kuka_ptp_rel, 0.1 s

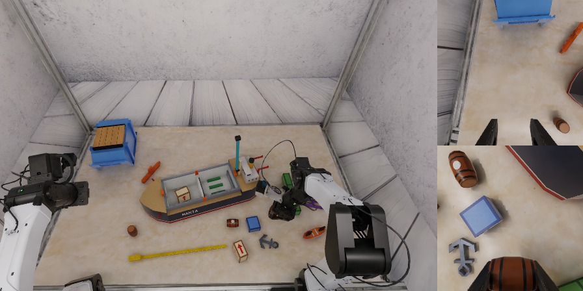R joints -1 88 53 -52 -22 -65, 261 -246 62, 7 39 -92, 90 -42 -11, 42. L joints 14 62 60 -56 0 8, 263 372 200, 53 13 -84, 12 -99 -8, 33. Camera -136 -49 865, 66 -1 -75, -2 -100 -1

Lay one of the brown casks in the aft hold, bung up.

R: PTP_REL {A1 1.87, A2 0.70, A3 1.27, A4 -1.98, A5 3.72, A6 2.23}
R: GRIP(31.2)
L: GRIP(33.9)
